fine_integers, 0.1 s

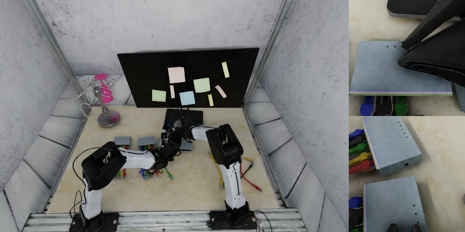R 417 -11 38, 17 75 -64, 97 -24 -3, 12. L 350 3 36, 74 -4 -67, -5 -100 1, 18. Camera -146 -47 877, 67 -1 -74, -1 -100 -1
41655,-1066,3835,-19336,-14913,-8727,1151,35043,270,3572,28444,-575,12640,1777

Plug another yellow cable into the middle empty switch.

41480,-3437,10068,-19683,-14614,-9131,1146,34420,679,6684,28085,-2665,12296,1856
